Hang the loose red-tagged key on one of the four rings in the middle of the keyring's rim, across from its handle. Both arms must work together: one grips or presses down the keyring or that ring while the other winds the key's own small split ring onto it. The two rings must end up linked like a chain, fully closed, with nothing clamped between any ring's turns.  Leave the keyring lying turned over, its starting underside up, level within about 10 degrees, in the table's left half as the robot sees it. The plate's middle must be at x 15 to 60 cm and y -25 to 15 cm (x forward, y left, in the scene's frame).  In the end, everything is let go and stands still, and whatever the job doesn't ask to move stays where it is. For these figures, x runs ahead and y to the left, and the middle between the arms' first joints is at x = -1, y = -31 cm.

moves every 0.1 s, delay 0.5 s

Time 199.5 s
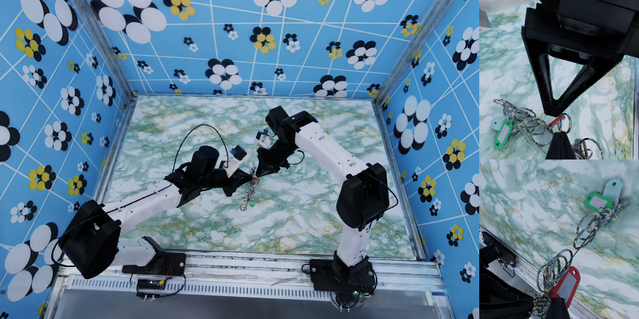C560 R515692343450584479583554517000 L509690340585547524540472413001

R515480501
R512481502
R510486501
R508491498
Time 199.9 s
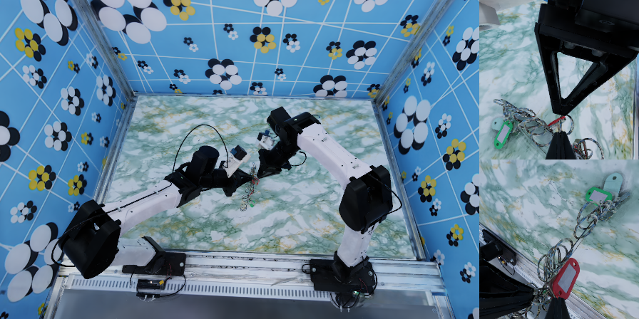C560 R515692342450584478583554517000 L509690340585547524540472413001

R506492498
R506492499
R505492500
R504493500
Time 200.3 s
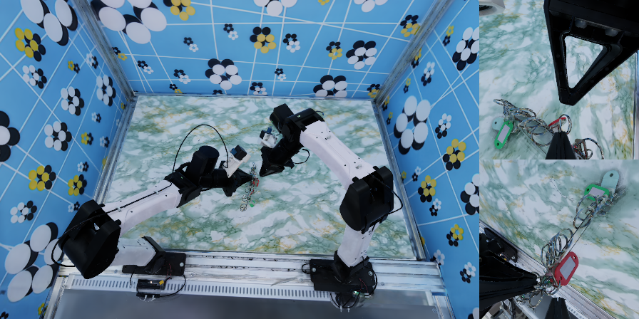C560 R517689342450584478583554517000 L509690340585547524540472413001

R502494500
R500496500
hold
hold
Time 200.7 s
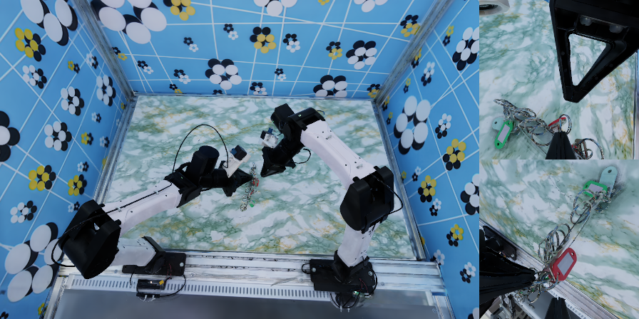C560 R518688341451584478583553517000 L509690340585547524540472413001

hold
hold
R500502500496506504509 L500499500505503500500
R500503499492511507509 L500499500509505502500
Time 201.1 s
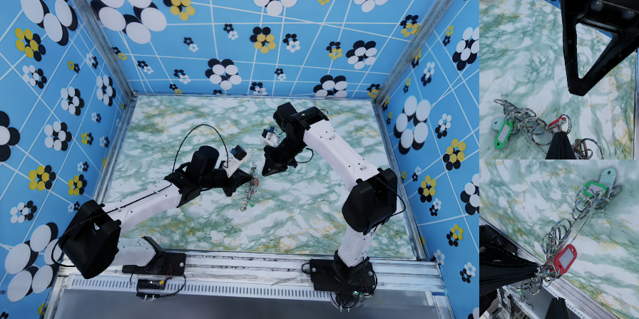C560 R519686341450584479582554518000 L509690340585547524540472413001

R501504499488516510508 L500500499512508503500
R499505499487518512500 L501501497514510504500
R496504500487519514500 L501501497515511504500
R495503500487519515500 L501501496516512504500
R493502502487519515500 L501501496516513504500
R493501503487519515500 L502502495515514504500
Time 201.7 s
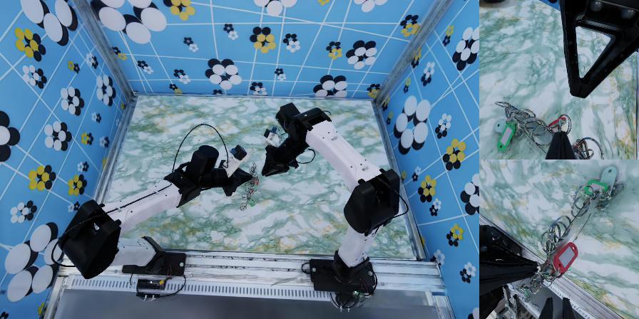C560 R520686341444580478581558509008 L509690341585546525538477411001

R493502503487519515500 L502502495515514504500
R493502503486519515500 L503502494515514504500
R493501504486519516500 L503503495513513504500
R493500506487519516500 L503503495511512503500
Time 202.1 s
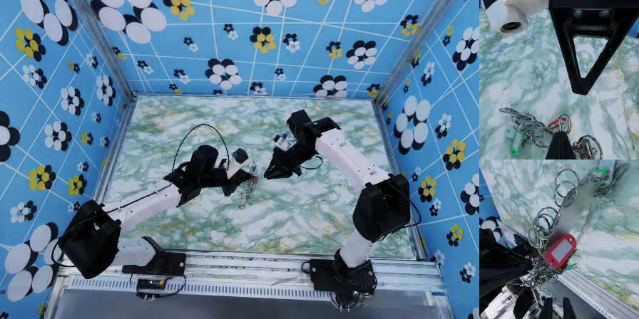C560 R521688340431570481572568487008 L509689341585545525532492406001

R493500506487519516500 L503503495507509502500
R493499506488519516500 L503503496504507502500
R493498506488519516500 L503504496501506501500
R493497507488519516500 L503504496500505501500
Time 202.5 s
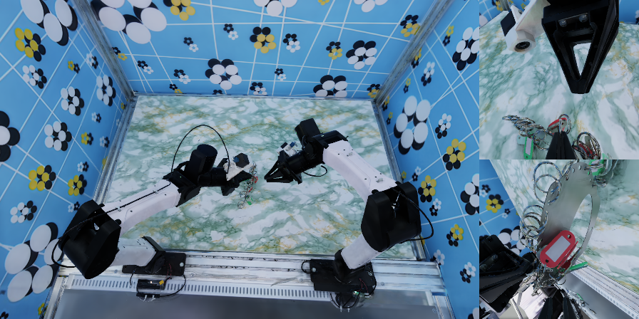C560 R521689338418556487556573462008 L509689341587545523521509403001

R493496509489519516500 L503504496499505501500
R493495510489520517500 L503504496499504501500
R491493510494514513500 L503504497499503500500
R489491511498509509500 L502503498
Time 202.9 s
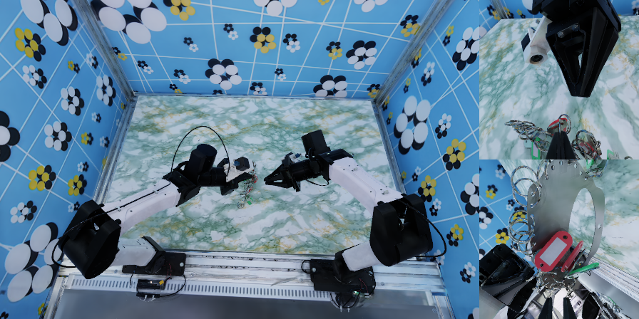C560 R520691337411545496540573445008 L509689341587544522518514403001

R490489512503505506500 L501501498
R493495508503503503500
R496500506502503501500
R497503504
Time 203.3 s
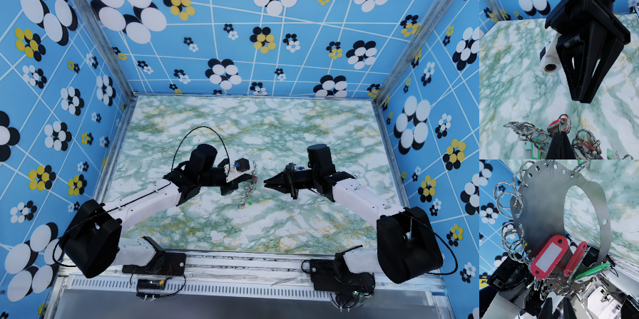C560 R520693337406532508517568428008 L509690340587544520515515402001

R497503504
R497503504
R497504503
R498504502
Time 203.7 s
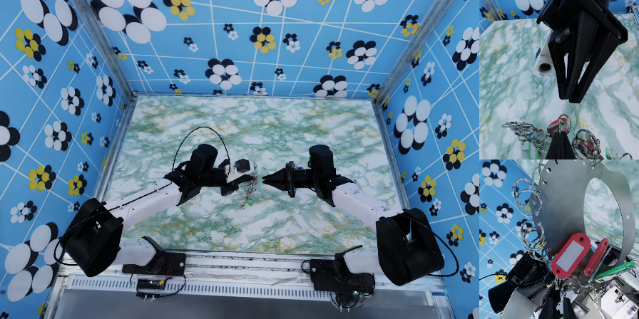C560 R519690339405529510513569429008 L510690340588544519514514402001

R499504501
R500504501
R500503500
hold
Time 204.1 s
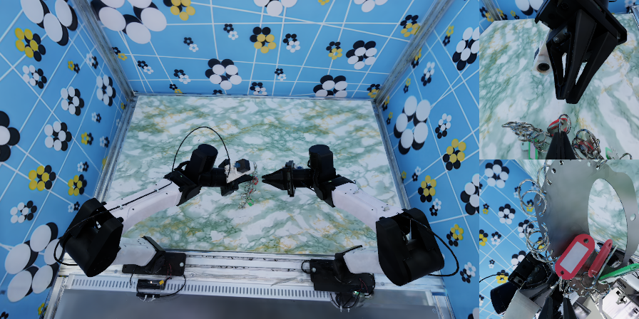C560 R518690340405528512512570430008 L510690340588544519514514402001

hold
hold
hold
R499500499
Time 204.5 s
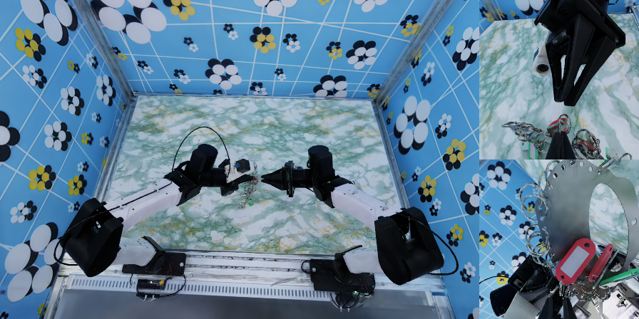C560 R518690340405529513512570430008 L510690340588544519514514402001

R497501499
R496501499
R495502500
R496501501
R496501501
R496500501
R495500501
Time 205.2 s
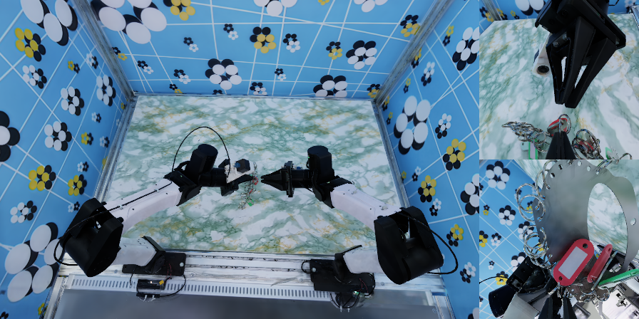C560 R517691340405529512512570430008 L510690340588544519514514402001

R497500502
R498500502
R500499502
R500499502
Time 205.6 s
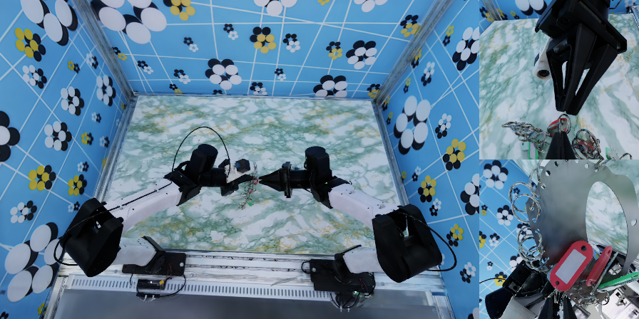C560 R515691340405529512513570429008 L510690340588544519514514402001

hold
hold
R500499502501500500495
R499499502501500500495
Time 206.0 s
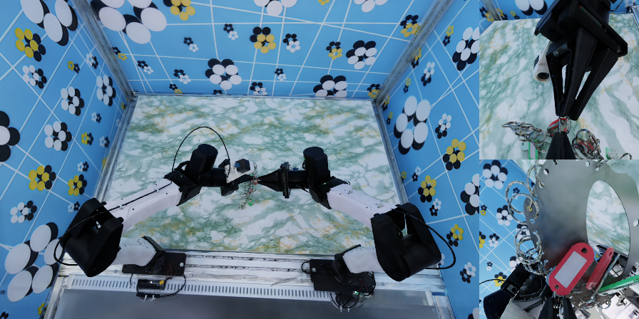C560 R515692340405529512512570429008 L510690340588544519514514402001

R500499502
hold
hold
hold
hold
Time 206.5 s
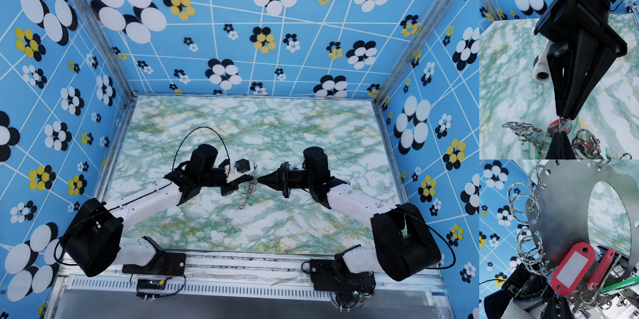C560 R515692340405529512512570430002 L510690340588544519514514402001

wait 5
R500499500505499499500
R500499500511497498500
R501499500515496496500
R502498500518495494500
